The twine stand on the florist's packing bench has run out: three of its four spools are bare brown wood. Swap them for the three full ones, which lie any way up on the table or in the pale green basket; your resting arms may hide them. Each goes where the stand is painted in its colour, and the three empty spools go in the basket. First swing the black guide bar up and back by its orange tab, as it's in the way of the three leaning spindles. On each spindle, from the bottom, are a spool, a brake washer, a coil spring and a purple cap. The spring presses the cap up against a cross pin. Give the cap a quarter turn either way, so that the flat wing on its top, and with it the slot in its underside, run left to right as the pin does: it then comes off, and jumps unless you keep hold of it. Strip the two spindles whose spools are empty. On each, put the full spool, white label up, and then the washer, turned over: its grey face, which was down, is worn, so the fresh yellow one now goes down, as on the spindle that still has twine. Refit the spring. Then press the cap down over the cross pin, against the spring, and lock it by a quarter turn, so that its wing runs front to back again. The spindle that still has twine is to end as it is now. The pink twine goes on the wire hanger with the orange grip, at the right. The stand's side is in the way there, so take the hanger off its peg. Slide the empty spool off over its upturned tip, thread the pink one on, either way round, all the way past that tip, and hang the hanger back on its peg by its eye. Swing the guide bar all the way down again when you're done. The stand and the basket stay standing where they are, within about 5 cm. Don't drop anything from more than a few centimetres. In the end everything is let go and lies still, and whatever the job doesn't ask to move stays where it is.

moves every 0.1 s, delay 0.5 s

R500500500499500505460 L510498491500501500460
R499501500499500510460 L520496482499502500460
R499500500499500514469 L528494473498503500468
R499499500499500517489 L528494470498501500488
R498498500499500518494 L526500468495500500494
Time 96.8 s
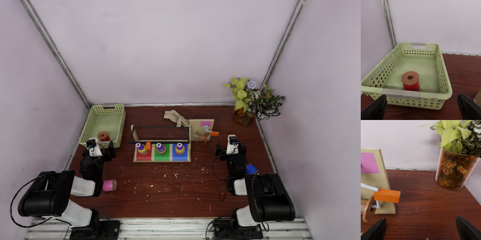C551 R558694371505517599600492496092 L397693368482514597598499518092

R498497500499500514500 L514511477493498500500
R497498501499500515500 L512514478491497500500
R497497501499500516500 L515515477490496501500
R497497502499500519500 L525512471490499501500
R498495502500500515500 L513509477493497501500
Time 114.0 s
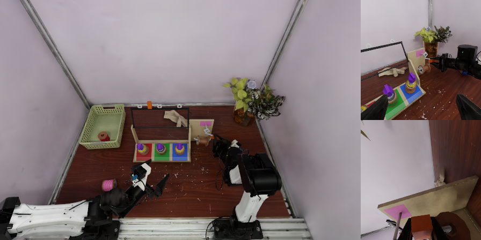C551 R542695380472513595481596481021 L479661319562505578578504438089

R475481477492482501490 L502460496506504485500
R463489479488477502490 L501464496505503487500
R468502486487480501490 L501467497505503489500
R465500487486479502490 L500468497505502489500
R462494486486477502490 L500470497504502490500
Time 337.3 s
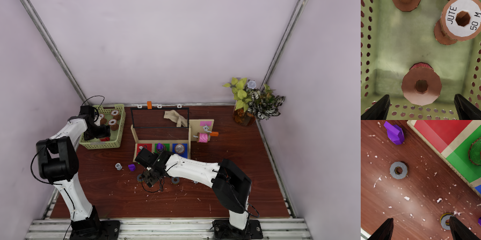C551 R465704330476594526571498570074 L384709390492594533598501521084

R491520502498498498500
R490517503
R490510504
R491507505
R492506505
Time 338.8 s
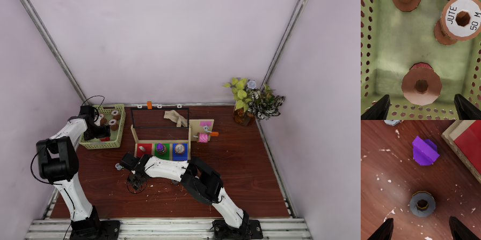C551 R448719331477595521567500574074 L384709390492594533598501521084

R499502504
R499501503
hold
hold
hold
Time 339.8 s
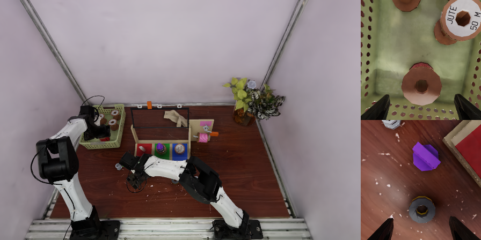C551 R447720332476595521566500575074 L384709390492594533598501521084

R498514502500501500500
R497518504
R496519505
R497512504
R497505503
R497501502
R498501501
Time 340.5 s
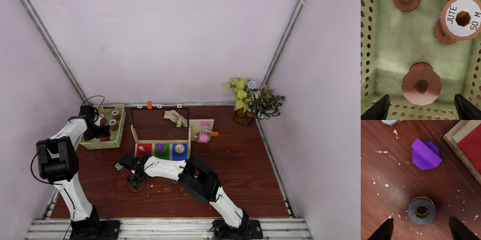C551 R447722332477595520566500575074 L384709390492594533598501521084

hold
hold
R500502500500501501460
R501502500500501500460
R502502499500501499460
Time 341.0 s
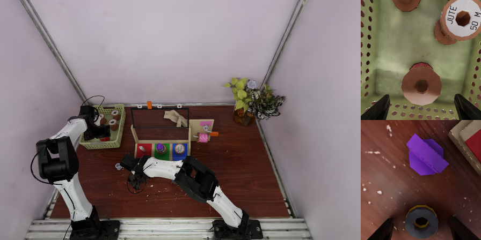C551 R446726333477595520566500575074 L384709390492594533598501521084

R503502499500501499461
R503502499500501499462
R503502499500501499462
R503490499
R504478499
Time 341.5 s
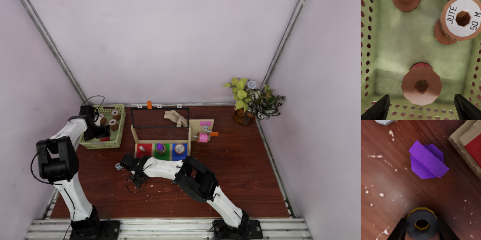C551 R445725333476595521566500575039 L384709390492594533598501521084

R514465500501504500490
R522451502503507501490
R537439505506512503490
R545432510509517505490
R552434512511520506490
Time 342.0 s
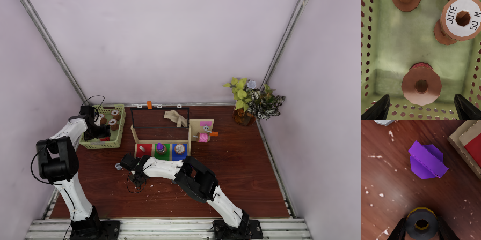C551 R445725333476595521567500575039 L384709390492594533598501521084

R554439514511522506490
R555446516511523505490
R555448519512525505490
R549454522512524504490
R544459524512523504490
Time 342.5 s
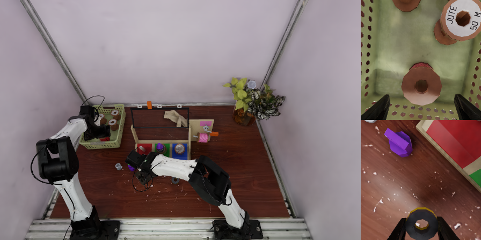C551 R458713333479594525575499567039 L384709390492594533598501521084

R535467521510519503490
R534472524510520503490
R533472528511521504490
R526475524510517503490
R525475525510517504490
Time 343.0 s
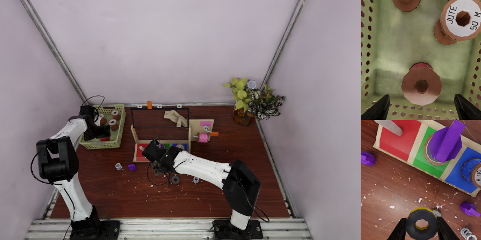C551 R477696339483590541590497543039 L384709390492594533598501521084

R521476524510516504490
R521475524510516504490
R517478523511514504490
R512481521510511504490
R509483519510509504490
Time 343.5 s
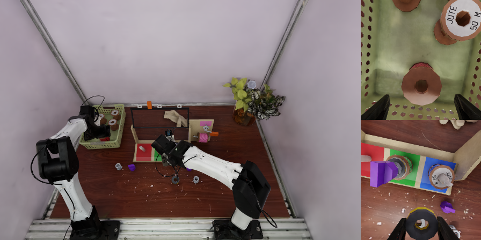C551 R488691348493586551598496520039 L384709390492594533598501521084

R507485516508507503490
R505489512507505502490
R503492510506503502490
R502496509505502501490
R502497509505502501490
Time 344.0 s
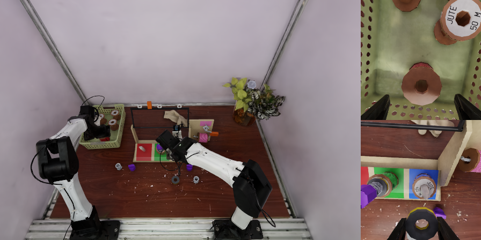C551 R495689355500583556600498504039 L384709390492594533598501521084

R501497509505501501490
R500495509504501501490
R500493508504501500490
R500491507504501500490
R499491506504501500490
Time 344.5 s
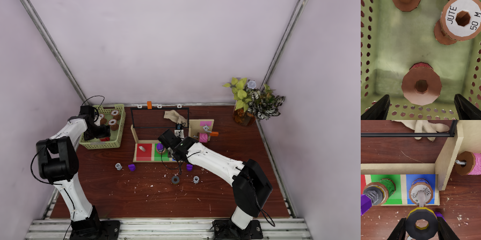C551 R496690358500581558600499500039 L384709390492594533598501521084

R500490506504501500490
R500490506504501500490
R499491506504500501490
R499491505503500501490
R498492504
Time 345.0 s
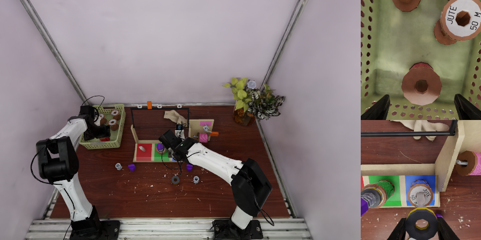C551 R496692358501581559600499500039 L384709390492594533598501521084

R499493503
R499495502
R500498500
hold
hold
R500501500
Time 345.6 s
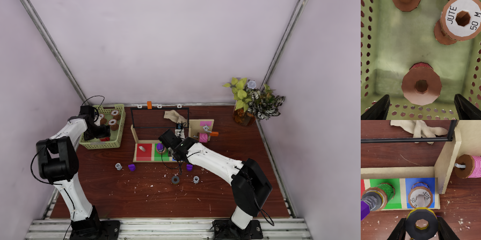C551 R496690360501579561600500499039 L384709390492594533598501521084

R500502501
R500504502
R500507502
R500509502
R500512502
R501516501
R501519500497500499490
R502520499497500498490
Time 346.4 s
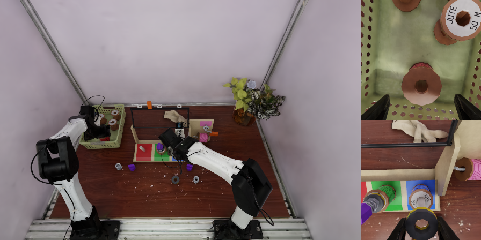C551 R496689360501579562600500499039 L384709390492594533598501521085

R502518497496499498490
R502516496497499498490
R502515496497499498490
R501515496496499498490
R501514496496499498490
